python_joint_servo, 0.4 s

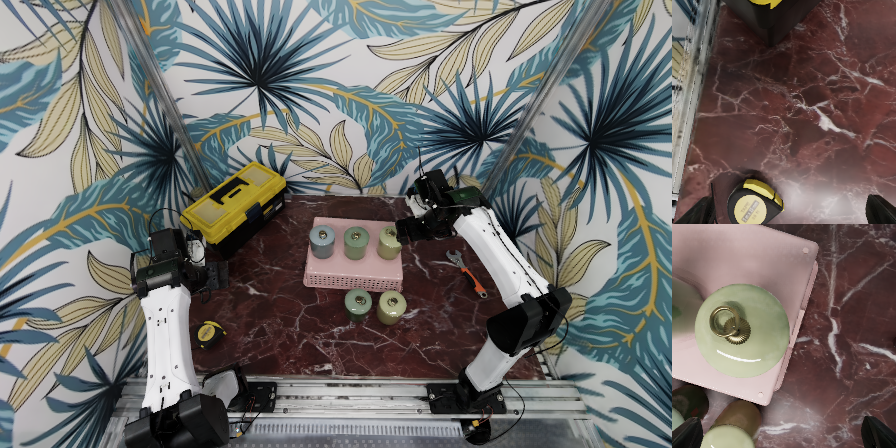R joints 20 100 108 -76 2 5, 372 -175 234, 33 10 -94, 24 -97 -1, 88. L joints 22 63 66 -65 6 10, 243 385 207, 45 9 -89, 18 -98 0, 89. Camera -97 59 880, 62 -1 -79, 0 -100 2
right.servo_j([0.341, 1.748, 1.881, -1.322, 0.029, 0.092])
right.gripper.move(0.088)
left.servo_j([0.388, 1.103, 1.160, -1.141, 0.104, 0.181])
left.gripper.move(0.089)

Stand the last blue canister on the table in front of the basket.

right.servo_j([0.079, 1.355, 1.377, -1.268, 0.037, 0.158])
right.gripper.move(0.089)
